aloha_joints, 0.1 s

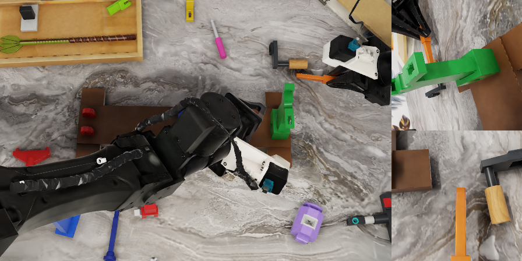R joints -10 120 81 -48 -43 -94, 405 -267 43, 17 66 -73, 98 -14 10, 11. L joints -55 107 61 11 -4 76, 296 -109 98, 51 -63 -58, -51 31 -80, 52. Camera -4 -6 834, 36 -2 -93, 1 -100 3
[-0.965, 1.870, 1.065, 0.184, -0.064, 1.319, 0.56, -0.181, 2.096, 1.414, -0.838, -0.742, -1.644, 0.12]

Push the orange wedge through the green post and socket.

[-1.008, 1.912, 1.035, 0.257, -0.241, 1.406, 0.56, -0.183, 2.168, 1.476, -1.078, -0.778, -1.849, 0.00]
